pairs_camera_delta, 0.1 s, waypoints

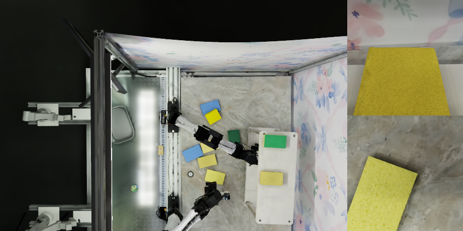R 254 453 1891, 46 -18 87, 12 98 14, 92. L 566 240 1916, 92 5 39, -5 100 1, 83. Camera 2005, 0 2 -100

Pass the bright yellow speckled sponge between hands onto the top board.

R: position x=+0 y=-41 z=+29 rotation rx=-0.5 ry=-18.4 rz=+14.0 grip=+1 | L: position x=-10 y=+0 z=+0 rotation rx=+0.5 ry=-0.5 rz=+0.0 grip=+1
